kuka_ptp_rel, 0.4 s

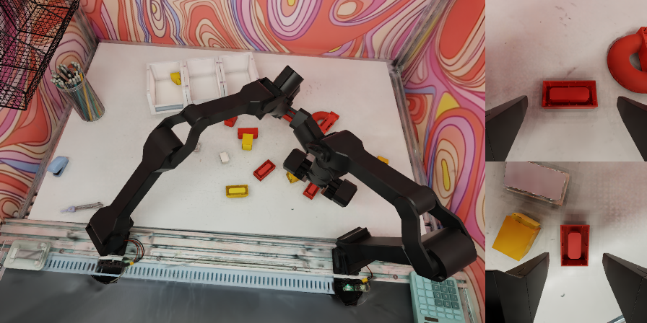R joints 31 74 46 -59 7 63, 187 -218 58, 12 -7 -99, -54 -84 0, 50. L joints -47 141 121 -31 -7 -9, 440 -139 60, 52 -37 -77, -59 -81 0, 81. Camera -159 -29 811, 47 2 -88, 8 -100 2

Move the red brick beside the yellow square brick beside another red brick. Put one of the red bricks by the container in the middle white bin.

R: PTP_REL {A1 -0.87, A2 2.95, A3 -5.25, A4 8.48, A5 -0.08, A6 -1.67}
R: GRIP(9.8)
L: PTP_REL {A1 0.17, A2 5.80, A3 3.50, A4 2.19, A5 -0.41, A6 0.15}
L: GRIP(41.8)
